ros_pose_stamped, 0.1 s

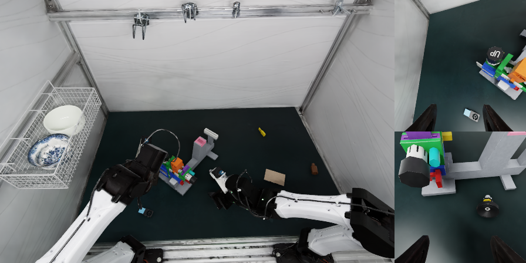R 224 -8 100, 58 50 -64, 67 -74 3, 76. L 236 260 257, 67 23 -71, 2 -96 -29, 59. Camera -129 82 875, 64 -2 -77, -4 -100 -1
right_pose: {position: {x: 0.2238, y: -0.0080, z: 0.1000}, orientation: {x: -0.844, y: -0.332, z: -0.397, w: 0.141}}
right_gripper: {position: 0.0756}
left_pose: {position: {x: 0.2359, y: 0.2601, z: 0.2572}, orientation: {x: -0.923, y: 0.044, z: -0.356, w: 0.140}}
left_gripper: {position: 0.0593}

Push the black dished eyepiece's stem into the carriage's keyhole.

right_pose: {position: {x: 0.2531, y: -0.0213, z: 0.1163}, orientation: {x: -0.870, y: -0.243, z: -0.410, w: 0.127}}
right_gripper: {position: 0.0832}
left_pose: {position: {x: 0.2360, y: 0.2603, z: 0.2571}, orientation: {x: -0.923, y: 0.044, z: -0.356, w: 0.140}}
left_gripper: {position: 0.0590}
